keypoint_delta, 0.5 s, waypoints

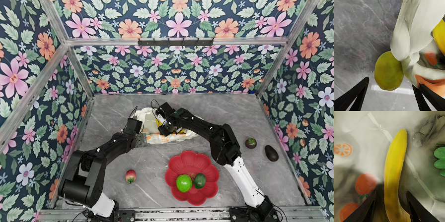R -6 861 550, -23 93 28, 78 1 62, 61. L -174 826 467, -6 86 50, 99 -1 14, 88. Camera 882, 0 78 63, 100 0 0

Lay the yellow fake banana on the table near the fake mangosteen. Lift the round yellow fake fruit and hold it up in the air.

R496506505511499513481498492 L498525518490501497514499507
